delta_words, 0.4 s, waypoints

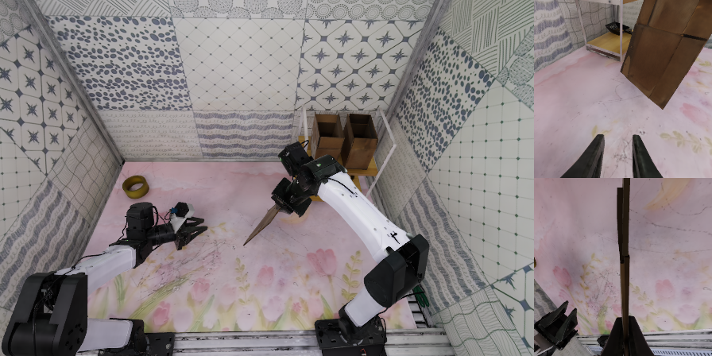R 56 648 437, -33 92 20, 78 39 -49, 3. L -190 738 426, 83 32 45, 47 0 -88, 28. Camera 888, 2 76 65, 100 -2 0

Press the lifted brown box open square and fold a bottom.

R right 44 down 14 near 17 tipnear 9 cw 9 tipright 20 close 3 L right 81 up 19 near 7 tipaway 6 cw 4 tipright 9 close 1
